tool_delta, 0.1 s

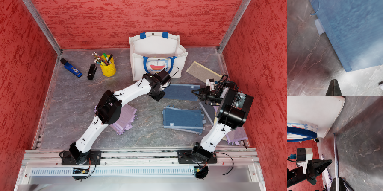R 287 910 500, -80 37 47, 34 93 -17, 2. L 72 953 496, 16 97 19, 71 2 -70, 0. Camera 982, -1 88 47, 100 1 0

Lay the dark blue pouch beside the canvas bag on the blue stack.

R504470486496503503498 L528500457499512499500
